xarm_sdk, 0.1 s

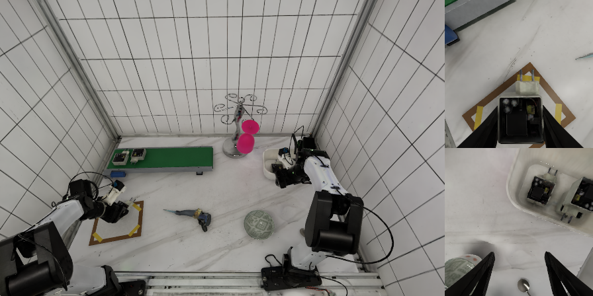R 322 -360 124, 31 12 -94, 22 -97 -5, 77. L 292 338 60, 40 -26 -88, -52 -85 1, 59. Camera -135 -68 860, 67 -4 -74, -9 -100 -2
right.set_servo_cartesian([321.7, -359.6, 124.4, -177.1, -19.0, 12.0])
right.set_gripper_position(703)
left.set_servo_cartesian([292.2, 338.5, 60.2, 179.2, -28.7, -31.3])
left.set_gripper_position(534)

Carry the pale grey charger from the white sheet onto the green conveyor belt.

right.set_servo_cartesian([349.8, -424.8, 131.0, -178.9, -15.1, 3.6])
right.set_gripper_position(710)
left.set_servo_cartesian([341.8, 318.4, 117.2, 179.7, -30.0, -25.6])
left.set_gripper_position(410)
